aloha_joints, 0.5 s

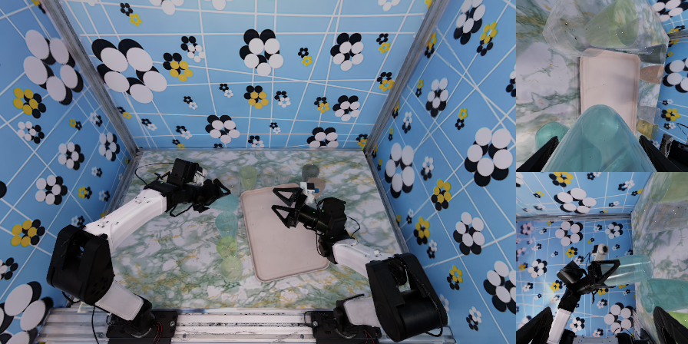R joints 14 78 25 53 -45 90, 313 -102 217, 51 86 -1, -3 0 -100, 91. L joints -21 91 66 -26 25 -48, 362 89 160, 37 -60 -72, 17 -71 68, 73. Camera -112 -50 876, 63 1 -77, 0 -100 -1
[-0.370, 1.592, 1.158, -0.457, 0.435, -0.841, 0.80, 0.252, 1.363, 0.428, 0.917, -0.785, 1.575, 1.00]

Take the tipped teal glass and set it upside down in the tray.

[-0.362, 1.458, 0.812, 0.232, 0.734, -1.197, 0.35, 0.252, 1.363, 0.428, 0.927, -0.792, 1.578, 1.00]
